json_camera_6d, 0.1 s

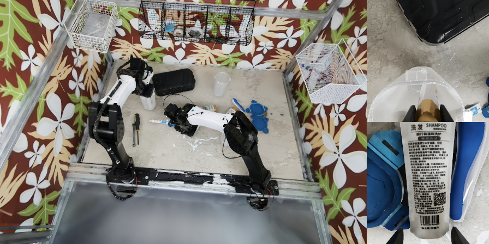R 19 47 1014, 7 29 96, 90 40 -18, 50. L -185 -151 997, 14 12 98, 95 26 -17, 24. Camera 944, 2 -47 -88
{"right": {"position": [0.019, 0.047, 1.014], "rotation": [0.431, -0.872, 0.232, 0.900, 0.396, -0.183], "gripper": 0.050}, "left": {"position": [-0.185, -0.151, 0.997], "rotation": [0.278, -0.958, 0.076, 0.950, 0.263, -0.167], "gripper": 0.024}}

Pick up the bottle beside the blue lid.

{"right": {"position": [0.026, 0.039, 1.025], "rotation": [0.417, -0.878, 0.235, 0.906, 0.381, -0.182], "gripper": 0.050}, "left": {"position": [-0.188, -0.156, 0.993], "rotation": [0.268, -0.963, 0.022, 0.949, 0.260, -0.176], "gripper": 0.020}}
